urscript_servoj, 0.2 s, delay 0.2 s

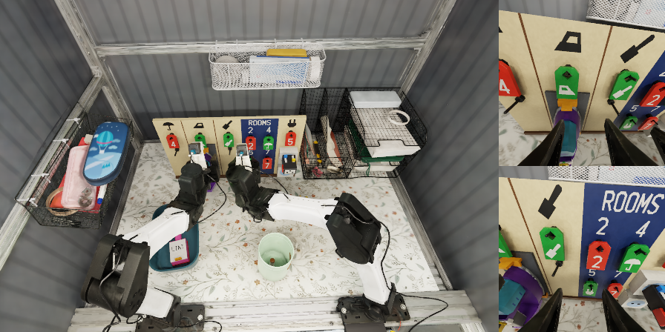R joints 53 120 88 16 52 11, 441 66 223, 98 0 -19, 1 -100 4, 50. L joints -19 85 45 30 -14 -7, 448 193 233, 98 -8 -19, -7 -99 10, 50. Camera -112 57 900, 61 -1 -79, -4 -100 -2
servoj([0.9258, 2.0997, 1.5280, 0.2807, 0.9151, 0.1855]) # right
rq_move(115) # right
servoj([-0.3321, 1.4876, 0.7869, 0.5173, -0.2520, -0.1283]) # left
rq_move(114) # left

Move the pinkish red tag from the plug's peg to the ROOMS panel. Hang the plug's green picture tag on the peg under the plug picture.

servoj([0.7264, 1.7145, 1.0533, 0.4562, 0.7063, 0.1230]) # right
rq_move(113) # right
servoj([-0.6317, 1.8995, 0.8500, 0.8561, -0.6347, -0.1252]) # left
rq_move(113) # left
